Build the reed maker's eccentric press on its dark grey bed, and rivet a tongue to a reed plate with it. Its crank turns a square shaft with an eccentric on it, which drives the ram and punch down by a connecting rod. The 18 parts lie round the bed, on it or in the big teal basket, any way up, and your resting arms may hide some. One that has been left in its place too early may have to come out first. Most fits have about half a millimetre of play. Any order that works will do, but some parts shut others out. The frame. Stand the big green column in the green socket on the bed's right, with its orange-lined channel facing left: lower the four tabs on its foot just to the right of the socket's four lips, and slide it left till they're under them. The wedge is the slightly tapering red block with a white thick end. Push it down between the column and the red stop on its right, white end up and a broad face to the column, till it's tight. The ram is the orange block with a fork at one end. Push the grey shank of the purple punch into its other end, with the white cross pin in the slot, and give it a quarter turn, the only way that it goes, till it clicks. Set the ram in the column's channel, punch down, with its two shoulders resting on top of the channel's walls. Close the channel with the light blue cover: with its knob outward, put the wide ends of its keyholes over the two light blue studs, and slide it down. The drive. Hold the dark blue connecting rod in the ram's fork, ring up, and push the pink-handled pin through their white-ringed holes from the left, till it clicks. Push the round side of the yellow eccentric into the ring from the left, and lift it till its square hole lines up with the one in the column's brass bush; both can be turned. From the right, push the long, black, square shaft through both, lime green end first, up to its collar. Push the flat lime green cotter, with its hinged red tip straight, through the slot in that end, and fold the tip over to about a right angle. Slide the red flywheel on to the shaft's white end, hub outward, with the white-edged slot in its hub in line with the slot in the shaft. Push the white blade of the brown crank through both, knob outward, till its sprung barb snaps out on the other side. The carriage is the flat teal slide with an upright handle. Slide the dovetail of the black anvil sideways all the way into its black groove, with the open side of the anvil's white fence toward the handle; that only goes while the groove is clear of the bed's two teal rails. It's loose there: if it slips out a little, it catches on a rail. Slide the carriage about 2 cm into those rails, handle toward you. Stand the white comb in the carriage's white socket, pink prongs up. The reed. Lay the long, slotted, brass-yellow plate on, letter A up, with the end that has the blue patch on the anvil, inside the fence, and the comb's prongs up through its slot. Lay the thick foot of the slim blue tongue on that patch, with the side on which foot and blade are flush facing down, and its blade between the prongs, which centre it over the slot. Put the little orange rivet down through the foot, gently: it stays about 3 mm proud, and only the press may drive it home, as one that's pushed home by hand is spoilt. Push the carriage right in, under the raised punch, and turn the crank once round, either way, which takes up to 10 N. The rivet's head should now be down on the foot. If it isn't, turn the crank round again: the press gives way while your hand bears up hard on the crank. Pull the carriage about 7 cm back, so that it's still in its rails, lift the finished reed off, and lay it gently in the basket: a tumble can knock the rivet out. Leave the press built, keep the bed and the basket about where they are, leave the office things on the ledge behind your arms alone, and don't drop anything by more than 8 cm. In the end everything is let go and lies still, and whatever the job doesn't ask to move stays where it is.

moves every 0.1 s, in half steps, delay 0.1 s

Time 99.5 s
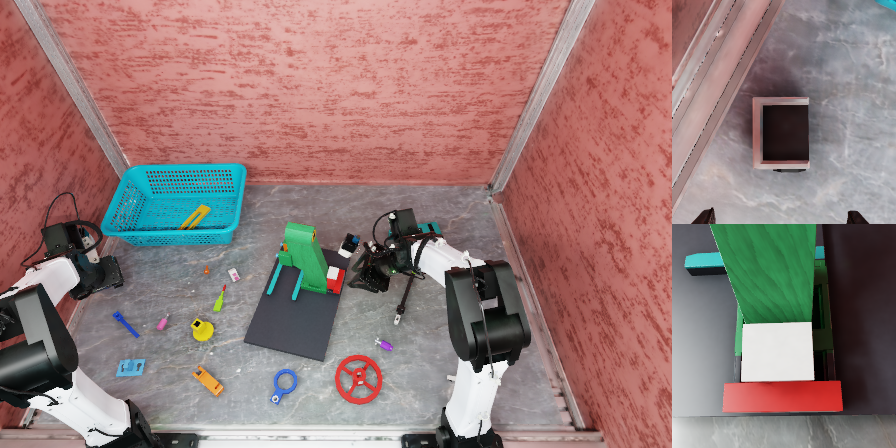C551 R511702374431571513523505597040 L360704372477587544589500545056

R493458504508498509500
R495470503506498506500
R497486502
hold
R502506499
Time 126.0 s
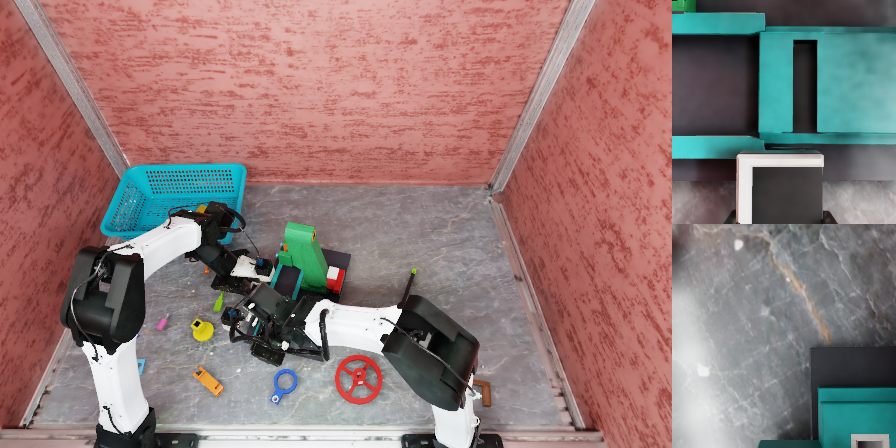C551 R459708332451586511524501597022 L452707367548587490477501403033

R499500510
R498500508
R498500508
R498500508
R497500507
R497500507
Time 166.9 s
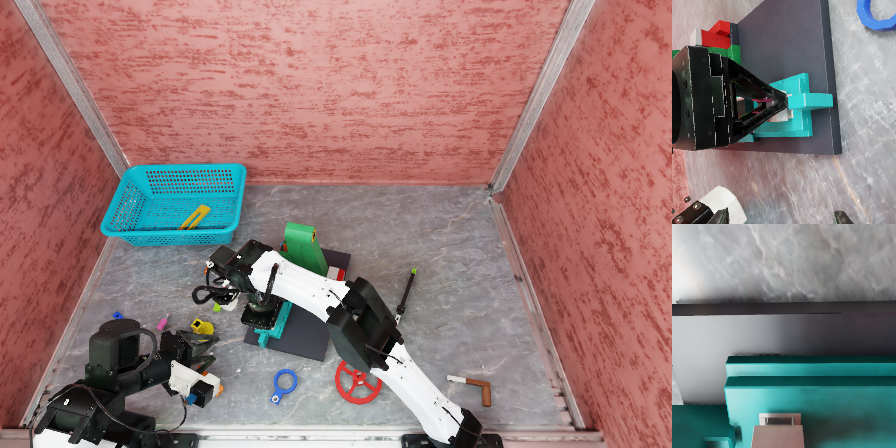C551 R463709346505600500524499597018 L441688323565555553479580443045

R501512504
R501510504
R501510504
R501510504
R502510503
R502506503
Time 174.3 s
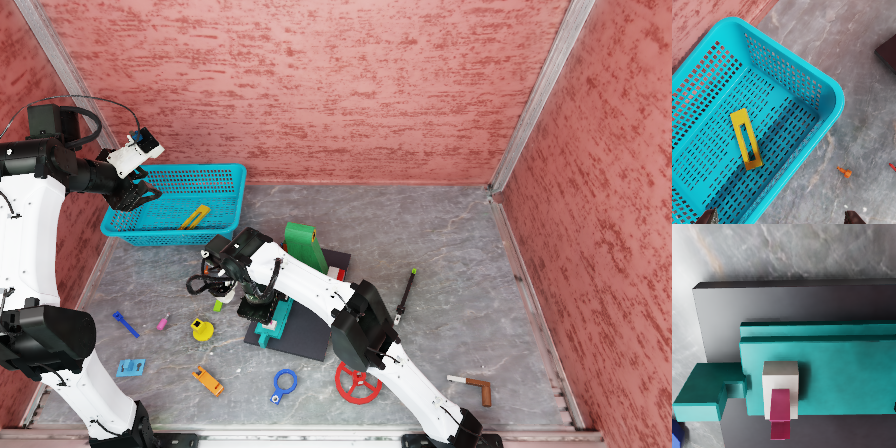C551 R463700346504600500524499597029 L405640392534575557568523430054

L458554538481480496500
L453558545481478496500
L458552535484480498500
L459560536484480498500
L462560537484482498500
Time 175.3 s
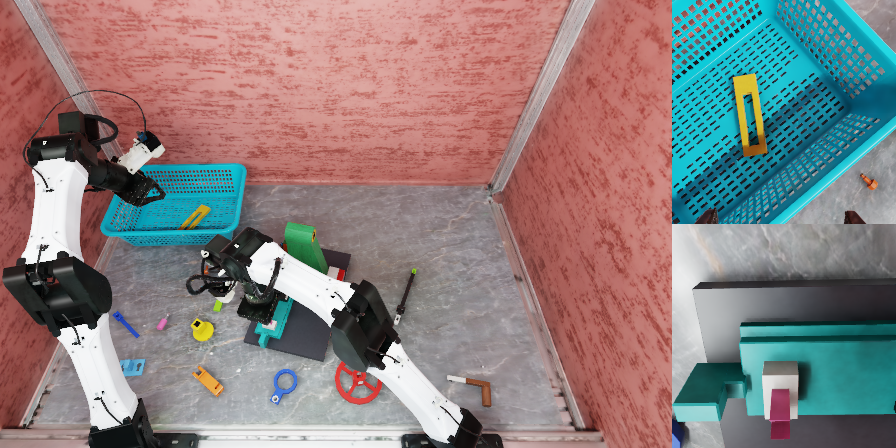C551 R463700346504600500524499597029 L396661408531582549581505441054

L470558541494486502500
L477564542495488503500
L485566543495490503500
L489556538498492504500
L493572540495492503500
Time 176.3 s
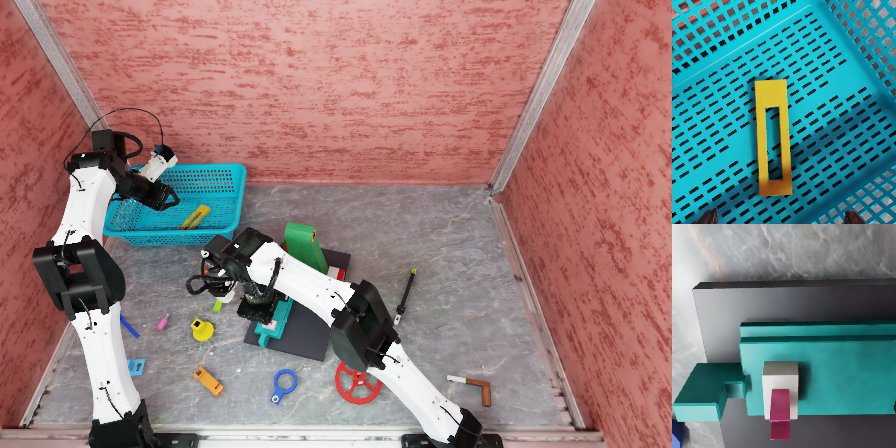C551 R463700346504600500524499597029 L394684422528584547586500450054

L498568526496494505500
L498564518495494503500
L501558512495496503500
L501554509495496503500
L500552507493496504500
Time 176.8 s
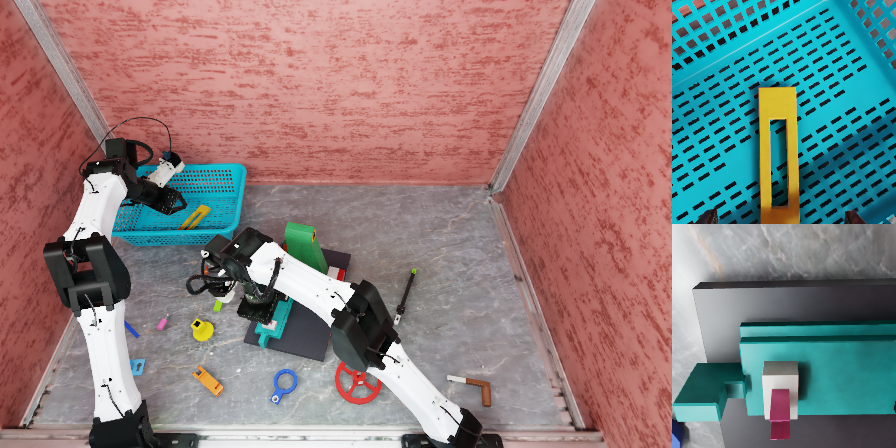C551 R463700346504600500524499597029 L394692426527583548588499452054

L500552507493496504500
L501550504493498504500
L499548503493498504500
L498540501496498505500
L497542499494498506500
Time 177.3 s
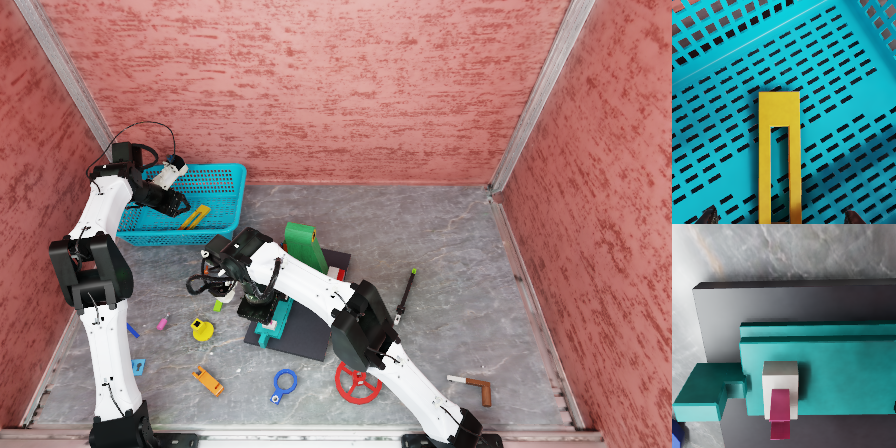C551 R463700346504600500524499597029 L395695427527583548588499453054

L499544498493498504500
L500538500493498504500
L500542500493498504500
L499540498493498504500
L499534498494498506500
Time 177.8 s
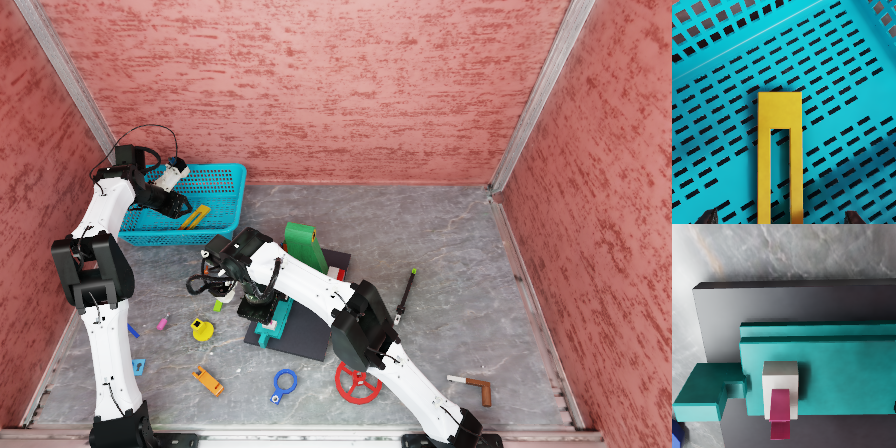C551 R463700346504600500524499597029 L395698428527584547588499453054

L498530497496498505500
L498530494493498504500
L498530494493500504500
L498524494493500504500
L498522494495500503500
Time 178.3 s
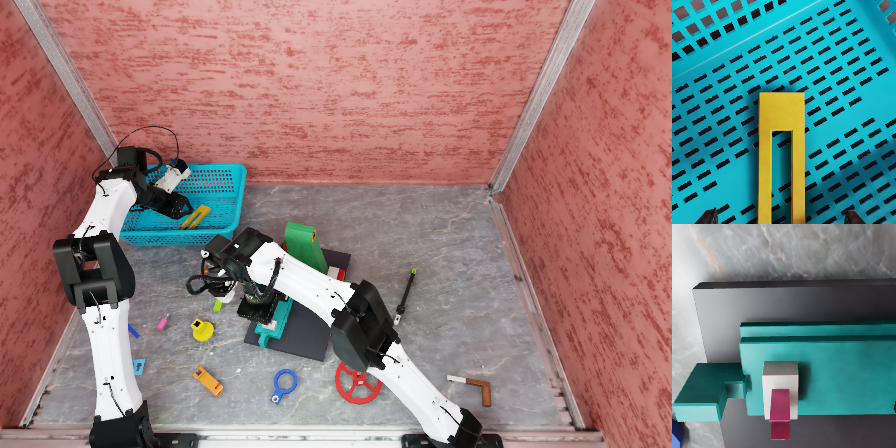C551 R463700346504600500524499597029 L395699428526584547589499454054

L498520494
L499514496
L497504499
hold
hold
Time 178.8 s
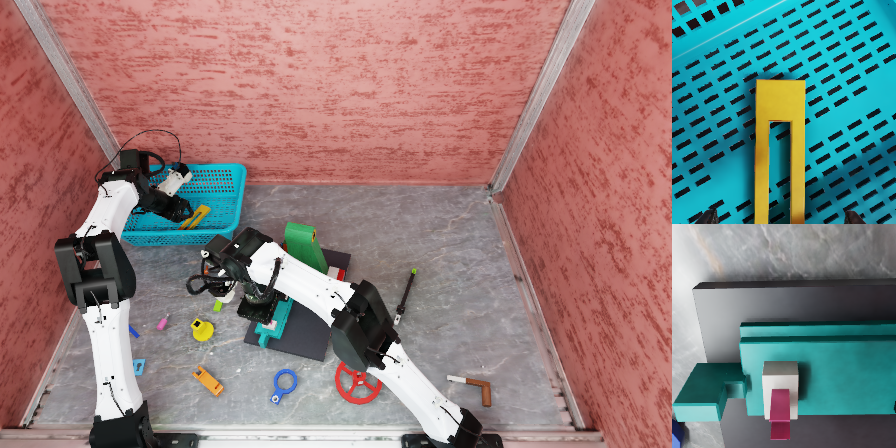C551 R463700346504600500524499597029 L395702427525586546589499454054

L504492509508500497500
L507486517513500494500
L508484519516500492500
L510472522522500490500
L512466521524500489500
L512454521524500489500
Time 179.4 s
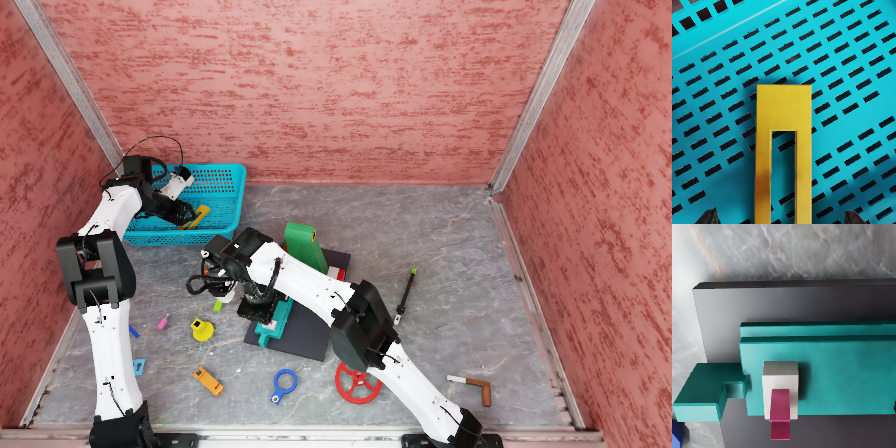C551 R463700346504600500524499597029 L395709428526584547589498454054

L510434527528500491500
L507422529528500491500
L507424524526500492500
L507426522524502493500
L508430516522502493500
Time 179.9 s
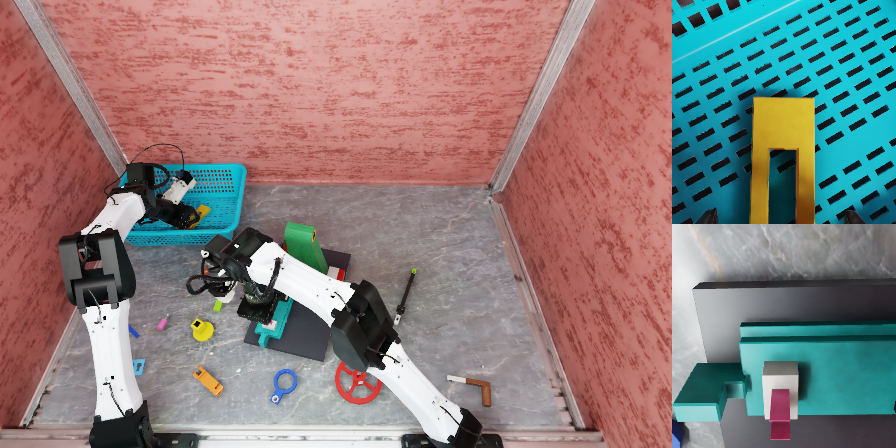C551 R463700346504600500524499597029 L396711431528580553589498455054

L508432516522502493500
L507432514522502493500
L507430514522502493500
L505428516520502494500
L507428517520500494500
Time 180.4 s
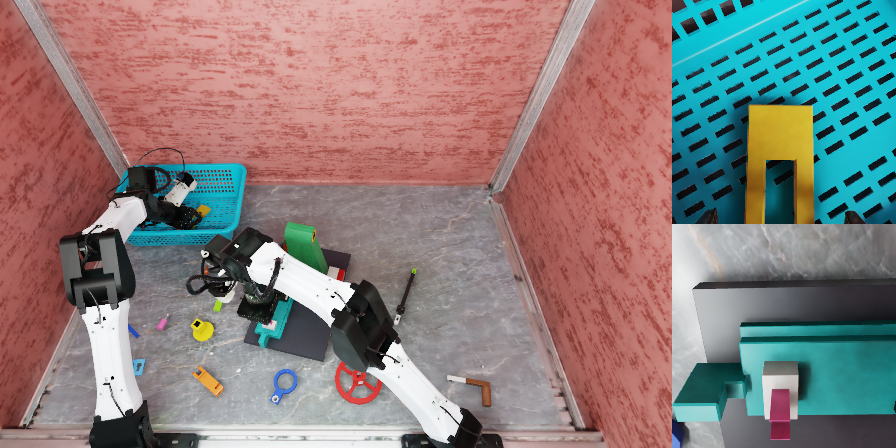C551 R463700346504600500524499597029 L397712431530578555589498454054

L505428516520500494500
L507432514520502494500
L506434513520502494500
L506432513520502494500
L505430511518502495500
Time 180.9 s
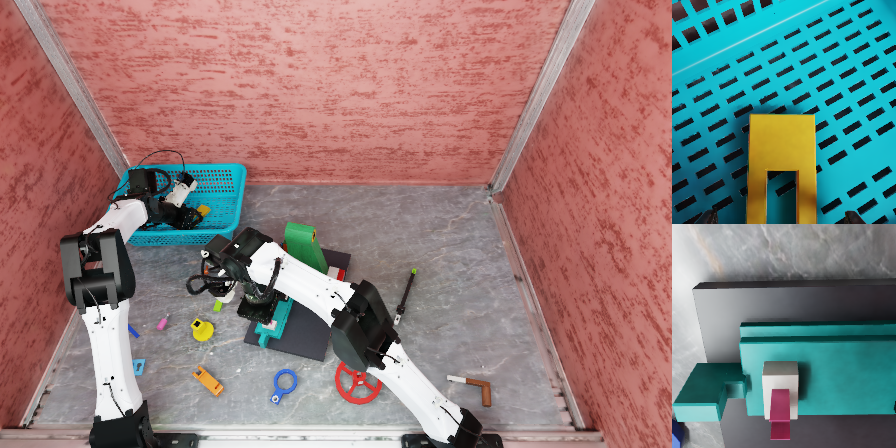C551 R463700346504600500524499597029 L398713432531576557589498454054

L505426511518502495500
L503424512518502495500
L505426511517502496500
L504426509517502496500
L504432509515500497500
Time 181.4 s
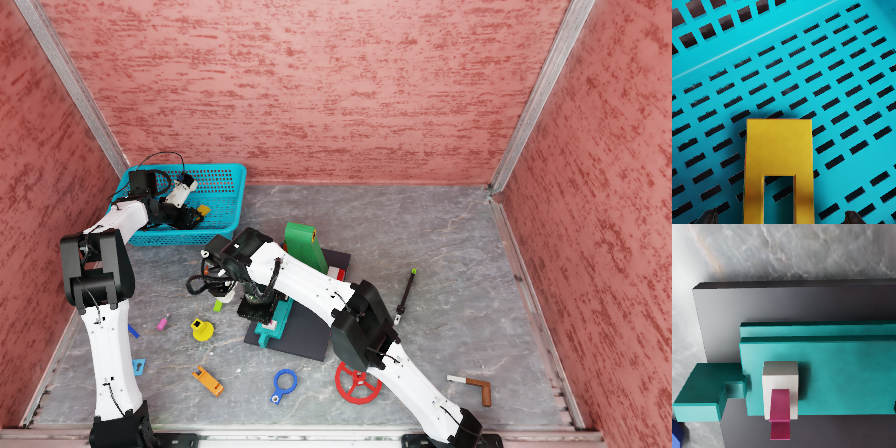C551 R463700346504600500524499597029 L398711433532574559589499454054

L503450508511500498500
L502478503
L500506500
L499516498
L499516498
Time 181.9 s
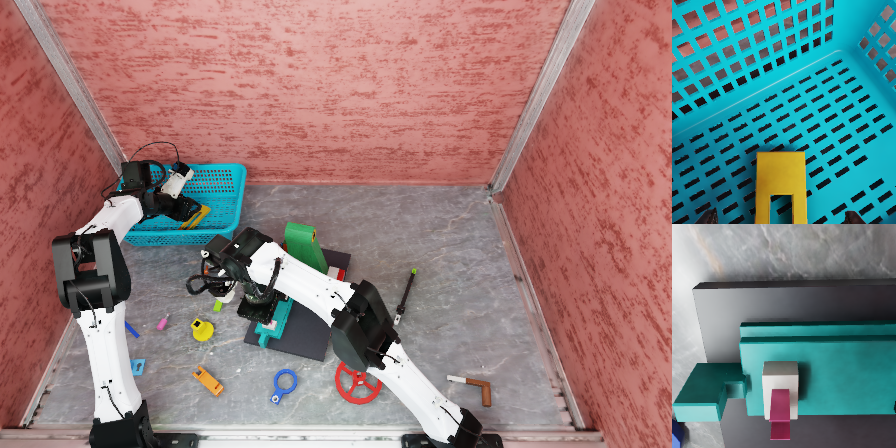C551 R463700346504600500524499597029 L399702434533570564588501453054

L499516498
L499516498
L499516498
L499516498
L499514498
L499514498
L497512499
L498510501
L498508501
hold
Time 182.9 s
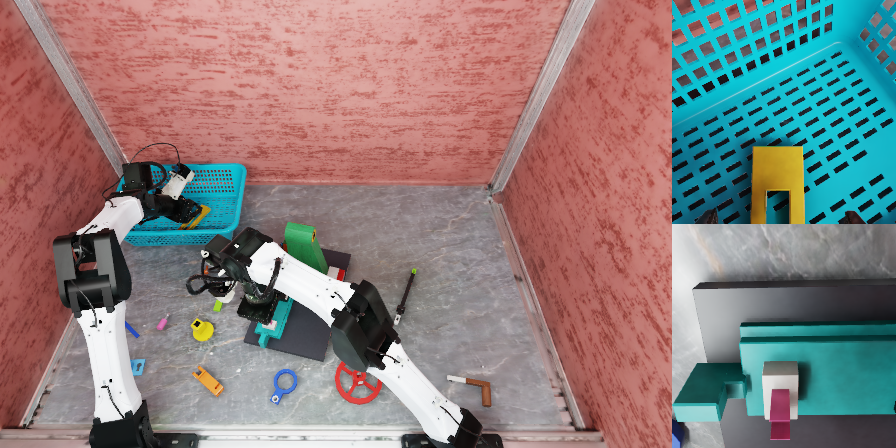C551 R463700346504600500524499597029 L399705434533571562588500453054

L499496503
L499494503
L499494503
L498494501
L498496501
L498496501
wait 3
L508508512
L516520521
L518532531
L521544532
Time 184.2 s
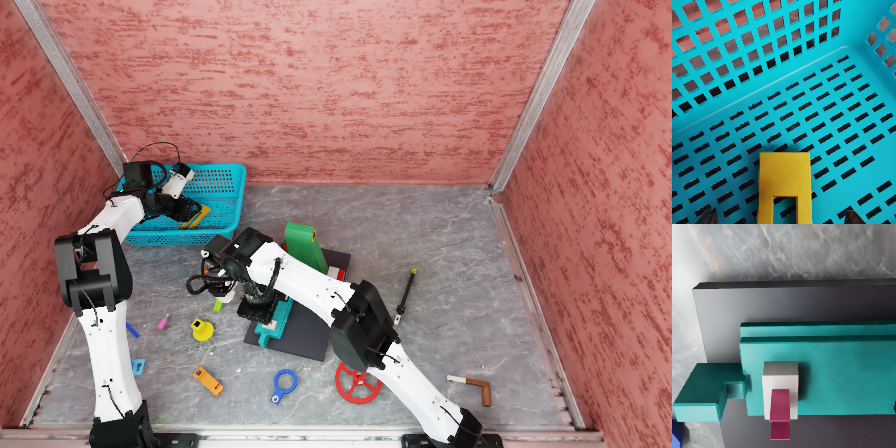C551 R463700346504600500524499597029 L399705436532570564589501454054

L522546529
L517538525
L511526524
L509520521
L509518518
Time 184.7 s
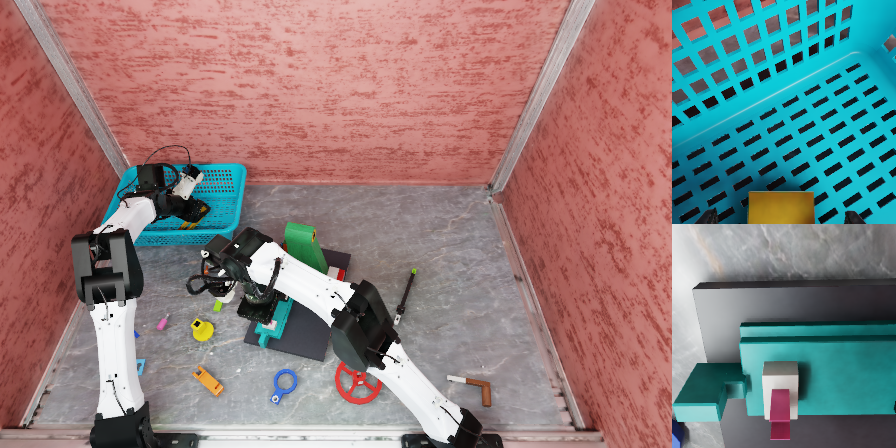C551 R463700346504600500524499597029 L402711441532571563589501454054

L510522515
L512522514
L510522512
L509520511
L508518509
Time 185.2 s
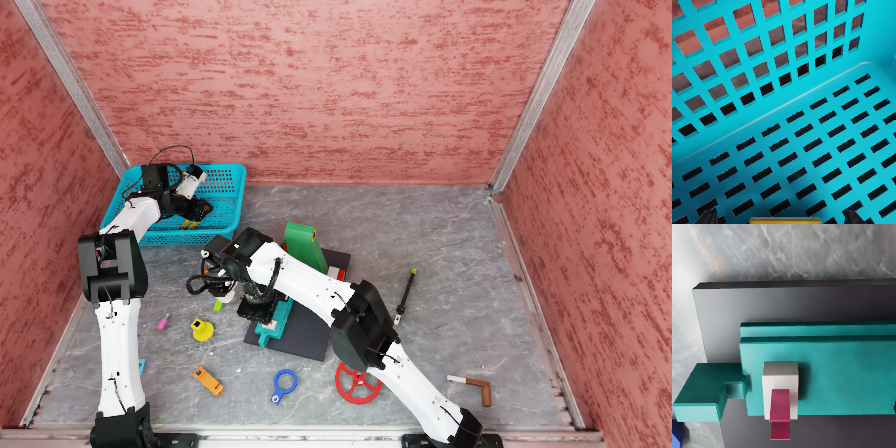C551 R463700346504600500524499597029 L403713443532570563589501454054

L508516504499500498495
L507514503499502498495
L507512503499502498493
L507512503499502498493
L507514500497502499493
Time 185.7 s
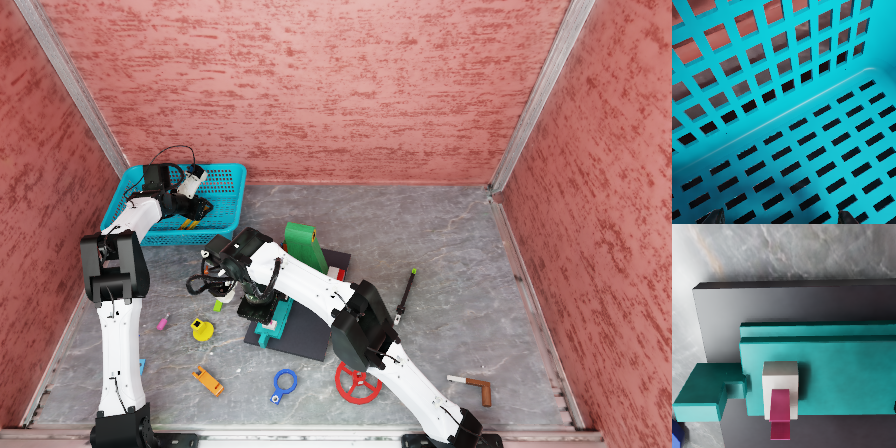C551 R463700346504600500524499597029 L403714444532570564589501454045

L506514498497502499493
L506508498497502499495
L503504498
L503498498
hold
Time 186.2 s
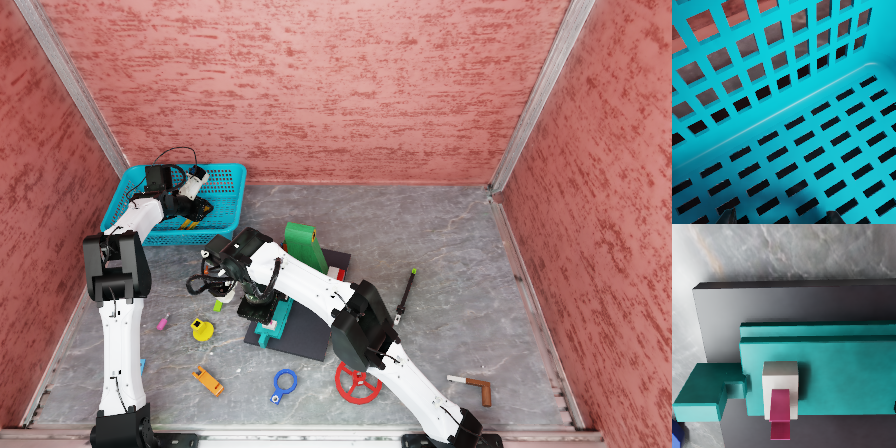C551 R463700346504600500524499597029 L403715444532571563589500454039

hold
L502498499502500499495
L502498499502500499495
L502498499502500499493
L502498499502500499493
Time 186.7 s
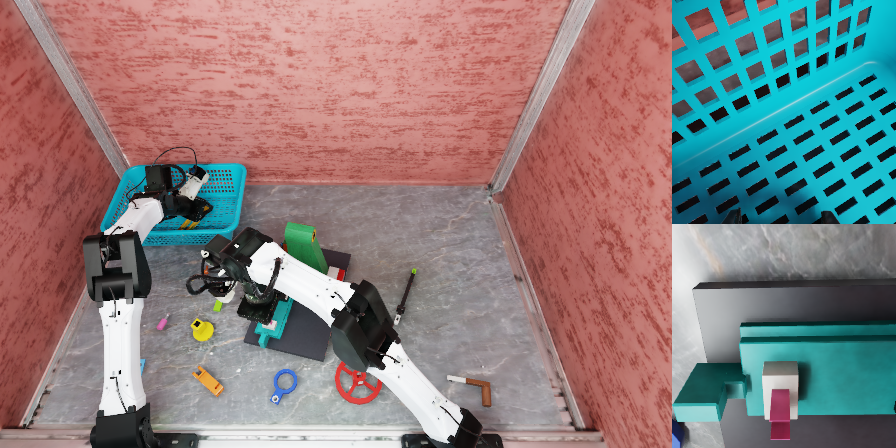C551 R463700346504600500524499597029 L404716444533571562589500454033

L500498500502500499493
L499498498500500500493
L499498498500500500495
L499498498500500500506
hold
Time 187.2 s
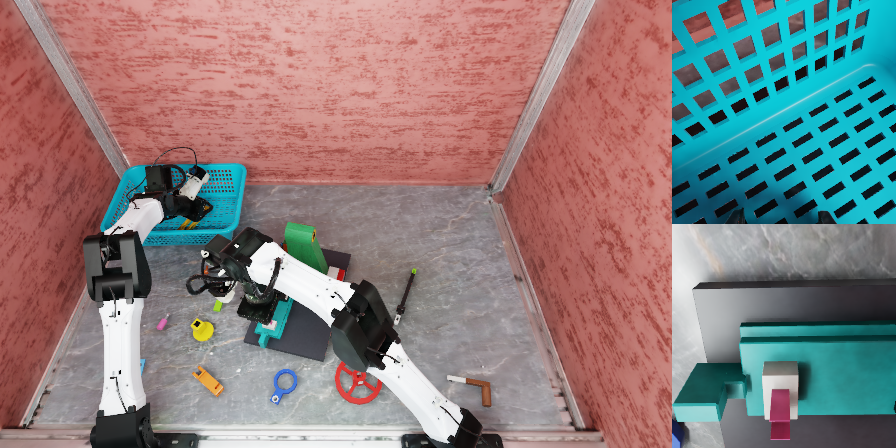C551 R463700346504600500524499597029 L404716445533570563588500453032

hold
L498498497
L498498497
L498500497
L498498497
L498498497
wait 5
R502468503512506507529 L493478490497498499500
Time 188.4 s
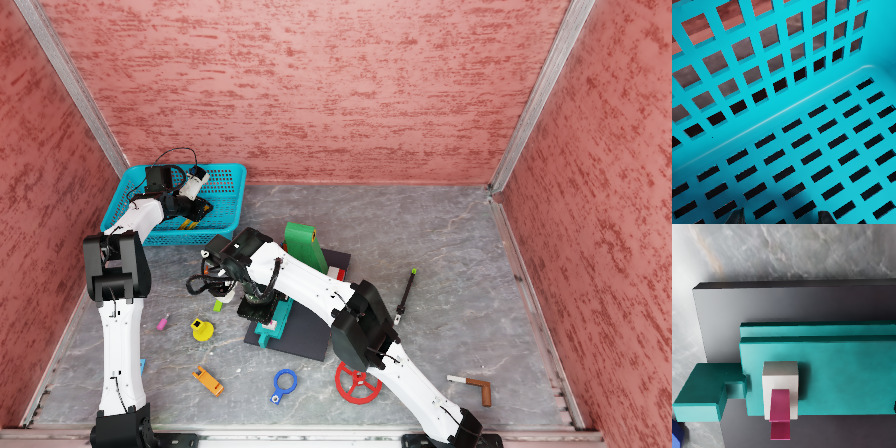C551 R463700346504600500524499597029 L404716444533570563588500453032

R504434507524510515529 L489458483
R514400503535516525516 L502416482495498496500
R516362502545518535500 L518374491497498495500
R516346499548520543500 L529332500500494493500
R503386505538516535500 L524348511508494494500
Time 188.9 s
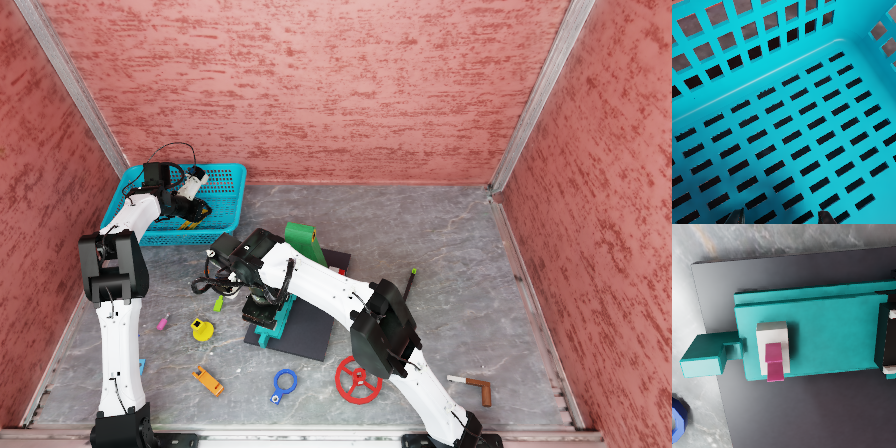C551 R467686344495599514532489594058 L405708440534575556589493455032

R509408503535518532500 L532346501504494492500
R519428500533520531500 L552362480497492488500
R538424489535522535500 L567362470493488483500
R537408490535522539500 L574402460487486480500
R528402496538522542500 L575418458485484481500
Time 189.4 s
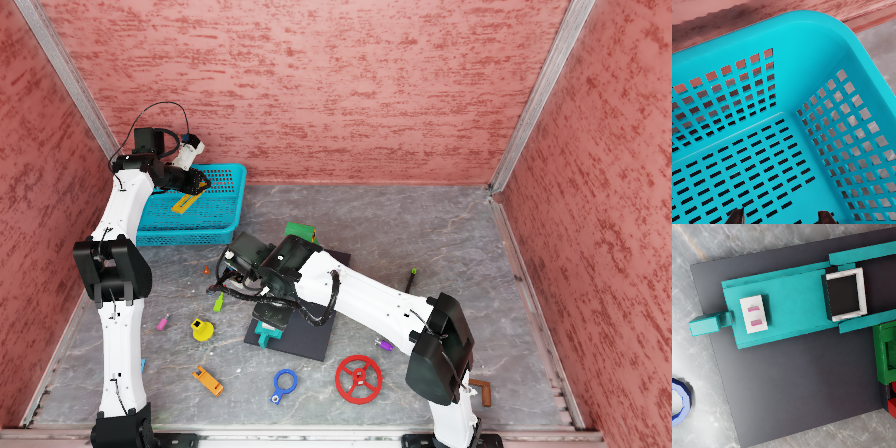C551 R475674341483594530543480588058 L415684436537575555590485459032

R522418500534520540500 L568412465491482482500
R512450504524516529500 L543416481499486488500
R517458503523516528500 L541412482503484486500
R520456501523516531500 L548412478503484486500
R532450493525516534500 L560418468496482483500
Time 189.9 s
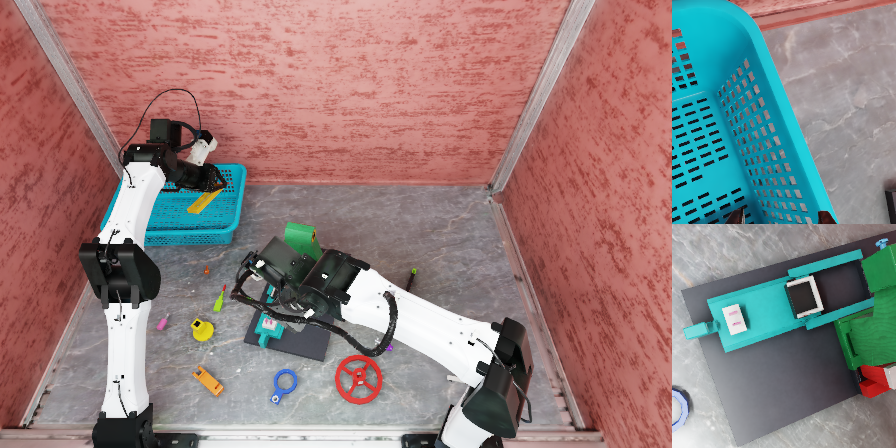C551 R481667339473586543553476581058 L426676429540577549591473469032

R521446498523514531500 L549430480501486487500
R516448499524514532500 L556438475498486487500
R517458501521514532500 L552444470495484484500
R527470494520516530500 L558444461491480482500
R519464500518514527500 L544446473497484485500
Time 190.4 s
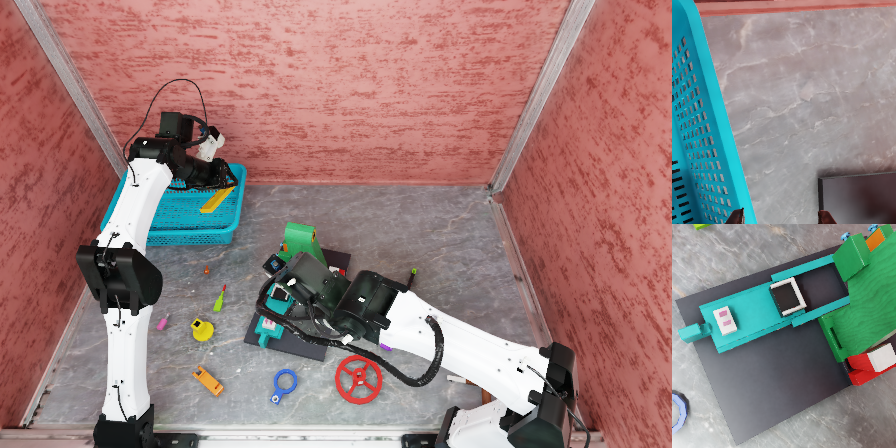C551 R488663336466579551561477576058 L437669421542578546591463480032

R509460503518512527500 L549446470497484485500
R504466507515510523500 L550446467496482486500
R509476503514510522500 L557448460493480483500
R505476504513508520500 L546452472497484485500
R499472506514506517500 L547454466496482486500
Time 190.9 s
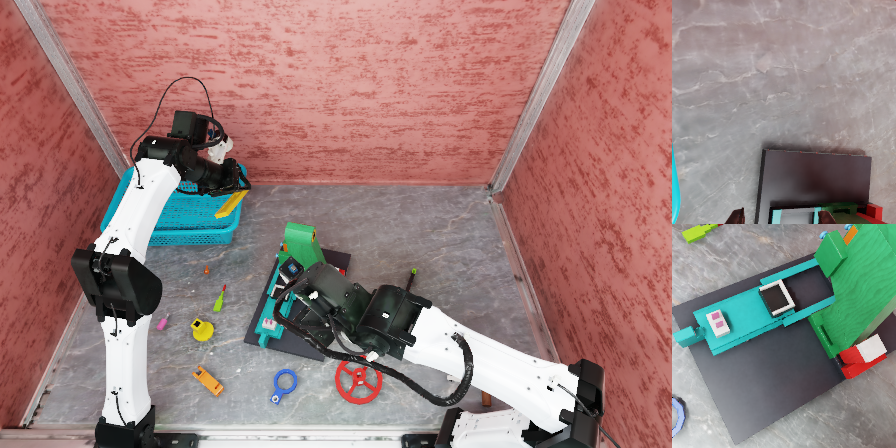C551 R492661334463575555565478573058 L448663410545579541589454491032

R494472509513506516500 L545454466495480484500
R494476509510504512500 L553460453491478482500
R494478509509504513500 L541462468496482486500
R496478508509504513500 L543460464497482485500
R496480508508504512500 L542462462495480484500
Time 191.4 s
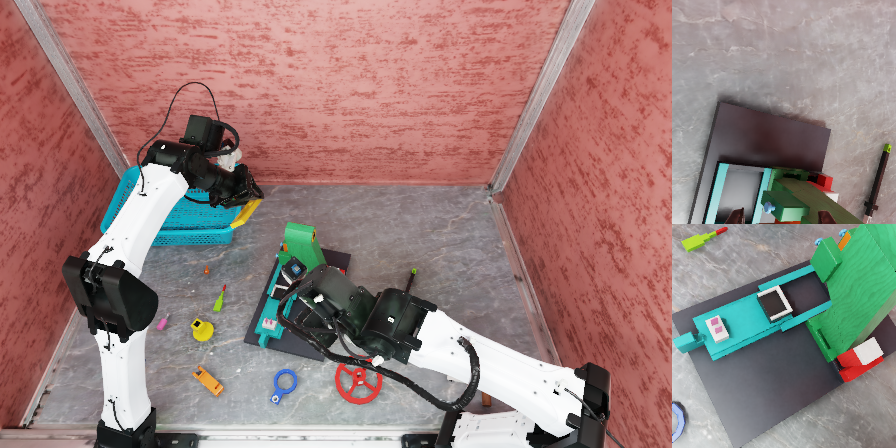C551 R491660335461572558566479572058 L457660400547580537585448504032

R496484505506504508500 L548468449489478483500
R497490502503502505500 L541464468496482486500
L541470464495482484500
L536478457490478485500
L542486444486476486500
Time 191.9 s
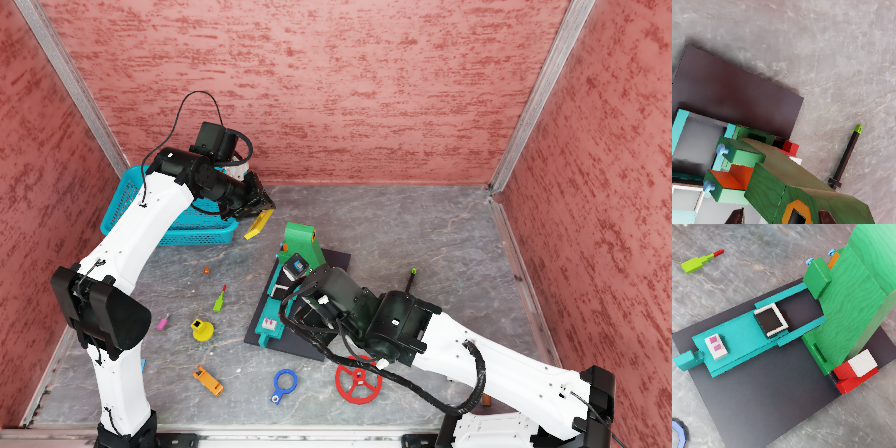C551 R491657335459569560569479570058 L464659387548582532581445520032

L547486440486474486500
L547488440485474484500
L540492447484474487500
L534504454481472489500
L534514454480472492500
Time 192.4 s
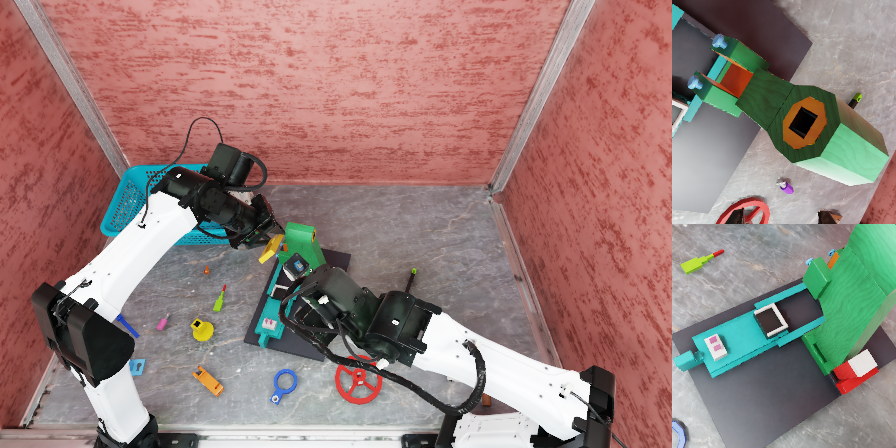C551 R491657335459569560569479570058 L471660371548584524575446539032

L532520457481476493500
L531532463479476497500
L530542473478478500500
L527542482479480502500
L523554492480482506500
